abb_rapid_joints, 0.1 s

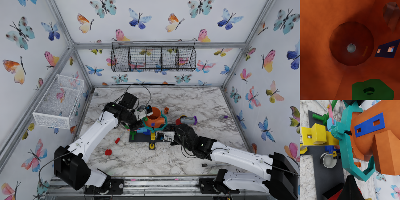R joints 55 69 41 -5 16 -50, 250 -35 176, 69 49 -53, 67 -15 73, 0. L joints -27 83 76 -59 18 34, 272 110 197, 20 -44 -88, -91 -41 0, 24. Camera -114 60 881, 63 0 -77, -1 -100 0
T_ROB_R: MoveAbsJ [54.6,69.2,41.3,-5.3,16.3,-49.9], vmax, fine, tool0;
T_ROB_R: g_MoveTo 0.0;
T_ROB_L: MoveAbsJ [-27.2,83.2,76.3,-59.5,17.9,34.3], vmax, fine, tool0;
T_ROB_L: g_MoveTo 23.6;

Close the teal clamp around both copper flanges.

T_ROB_R: MoveAbsJ [53.6,70.6,42.3,-2.5,14.8,-51.4], vmax, fine, tool0;
T_ROB_L: g_MoveTo 12.4;
